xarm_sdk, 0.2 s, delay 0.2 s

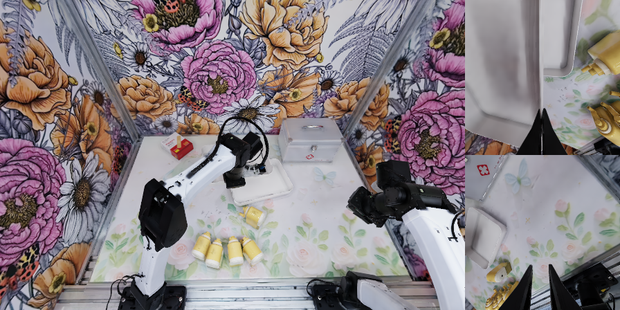R 220 -335 192, 35 0 -94, -66 -71 -25, 25. L 353 59 158, 24 10 -97, -95 -19 -25, 2. Camera -62 58 798, 65 -1 -76, -1 -100 0
right.set_servo_cartesian([220.0, -335.5, 192.2, -165.2, -14.0, -46.9])
right.set_gripper_position(224)
left.set_servo_cartesian([353.1, 58.7, 158.0, -165.3, 2.9, -78.0])
left.set_gripper_position(20)

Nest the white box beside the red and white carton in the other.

right.set_servo_cartesian([220.2, -335.5, 192.1, -165.2, -14.0, -46.9])
right.set_gripper_position(228)
left.set_servo_cartesian([358.1, 33.0, 163.7, -162.0, 3.0, -75.2])
left.set_gripper_position(0)
